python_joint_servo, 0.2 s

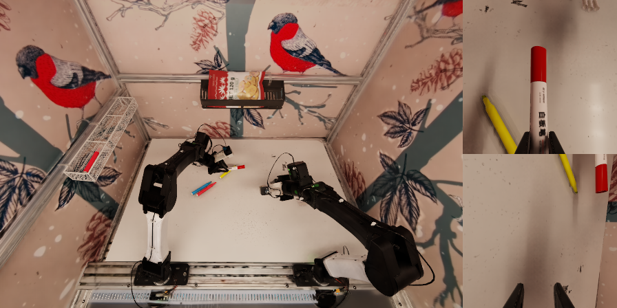R joints 21 76 49 -22 -10 -79, 323 -147 140, 52 39 -76, 80 10 59, 27. L joints -14 123 97 -44 45 55, 429 68 118, 5 -74 -68, -98 -16 10, 15. Camera -100 46 874, 64 0 -77, 0 -100 1
right.servo_j([0.374, 1.331, 0.856, -0.388, -0.178, -1.373])
right.gripper.move(0.027)
left.servo_j([-0.252, 2.141, 1.694, -0.768, 0.785, 0.959])
left.gripper.move(0.015)

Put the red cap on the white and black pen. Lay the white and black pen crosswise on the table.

right.servo_j([0.262, 1.367, 0.895, -0.576, -0.290, -1.495])
left.servo_j([-0.267, 2.239, 1.788, -0.671, 0.711, 0.966])
left.gripper.move(0.000)
